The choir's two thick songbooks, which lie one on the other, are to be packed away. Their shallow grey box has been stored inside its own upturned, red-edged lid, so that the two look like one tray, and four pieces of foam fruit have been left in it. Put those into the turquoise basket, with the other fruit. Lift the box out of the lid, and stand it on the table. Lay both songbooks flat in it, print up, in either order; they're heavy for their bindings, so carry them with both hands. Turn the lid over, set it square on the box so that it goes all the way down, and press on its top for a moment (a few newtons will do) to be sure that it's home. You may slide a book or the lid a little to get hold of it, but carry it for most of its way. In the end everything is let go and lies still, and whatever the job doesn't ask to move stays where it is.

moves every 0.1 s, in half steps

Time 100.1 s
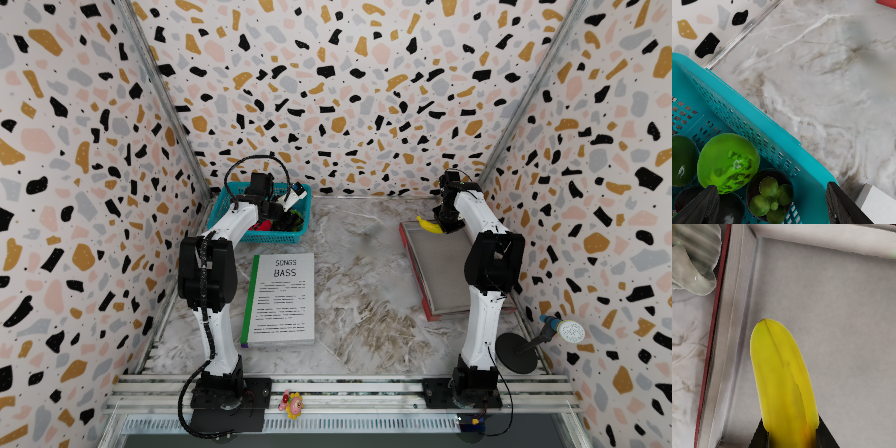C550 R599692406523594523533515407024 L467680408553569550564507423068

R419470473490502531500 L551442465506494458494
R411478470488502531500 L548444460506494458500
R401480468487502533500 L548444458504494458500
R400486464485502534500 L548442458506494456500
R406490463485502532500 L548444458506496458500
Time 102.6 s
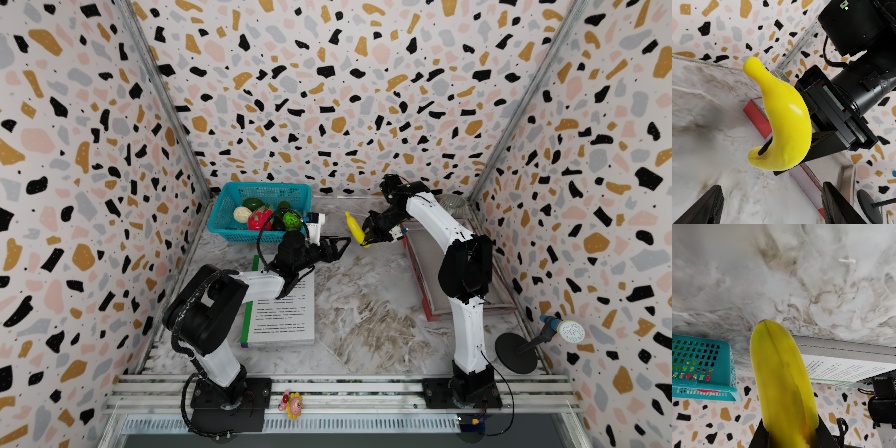C550 R520681382440579493520506402024 L507670377579513559552436444063

R477486491494502513500 L534466533511496491500
R485488492495502509500 L527466526511496491500
R487488492495500507500 L521468521511496493500
R487490490495500507500 L518472519509496493500
R489490492495500505500 L518474517509498493500
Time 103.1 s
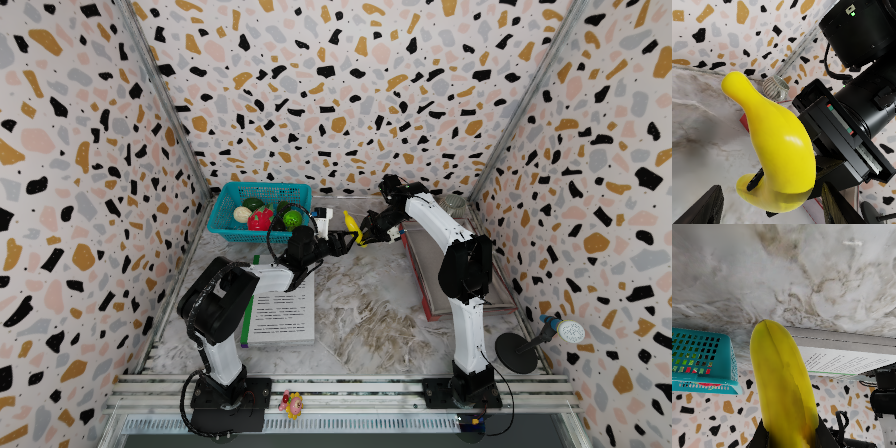C550 R518680382437577492519506402024 L512670382579512560552436444063

R493492493 L516476514507498493500
R497496495 L516476514507498493500
R500496498 L516476512509498495500
L513476510509498495500
L507478507507498495495
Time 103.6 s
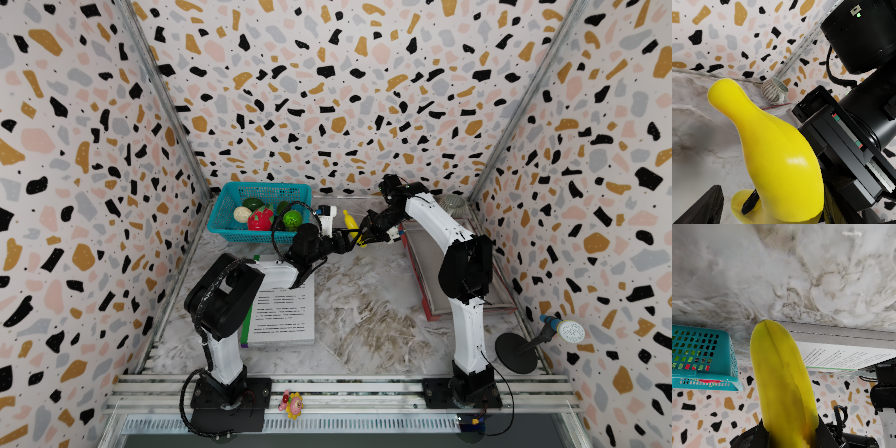C550 R518680381436576492518505402024 L515669384579511560552436444062

L503478505507498495495
L503478505507498495494
L502478502507498495494
L504480503507498495494
L502480502507500495494
